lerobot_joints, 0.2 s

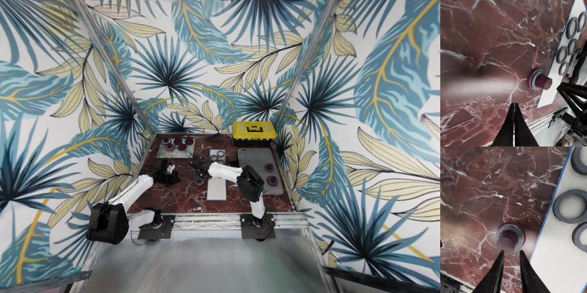R joints 56 111 84 -42 4 42, 260 58 77, 24 25 -94, 24 -95 -20, 23. L joints -8 68 39 -41 24 -29, 230 202 78, 23 -44 -87, 22 -84 49, 0. Camera -110 -56 888, 62 -2 -79, -2 -100 2
{"right_j1.pos": 55.7, "right_j2.pos": 111.2, "right_j3.pos": 83.8, "right_j4.pos": -41.8, "right_j5.pos": 4.4, "right_j6.pos": 42.2, "right_grip.pos": 25, "left_j1.pos": -7.8, "left_j2.pos": 68.4, "left_j3.pos": 39.0, "left_j4.pos": -40.6, "left_j5.pos": 23.8, "left_j6.pos": -29.3, "left_grip.pos": 0}

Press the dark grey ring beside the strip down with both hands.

{"right_j1.pos": 49.7, "right_j2.pos": 105.0, "right_j3.pos": 75.3, "right_j4.pos": -32.6, "right_j5.pos": -9.0, "right_j6.pos": 37.7, "right_grip.pos": 0, "left_j1.pos": -13.4, "left_j2.pos": 71.0, "left_j3.pos": 39.4, "left_j4.pos": -35.2, "left_j5.pos": 21.3, "left_j6.pos": -35.9, "left_grip.pos": 0}
